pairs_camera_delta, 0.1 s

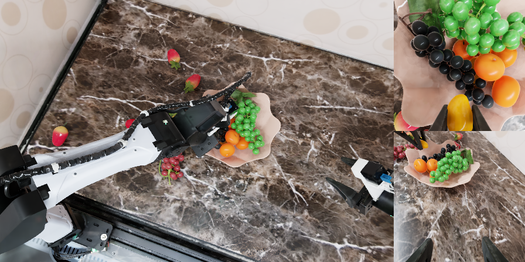R 336 95 595, -59 -44 68, 65 -75 8, 57. L 33 4 684, 39 -2 92, 56 80 -22, 25. Camera 748, 0 -28 -96

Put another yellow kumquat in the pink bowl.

R: position x=+0 y=+0 z=+0 rotation rx=+0.0 ry=-0.1 rz=+0.0 | L: position x=+1 y=+6 z=+25 rotation rx=-1.1 ry=+0.6 rz=+1.5 grip=-3
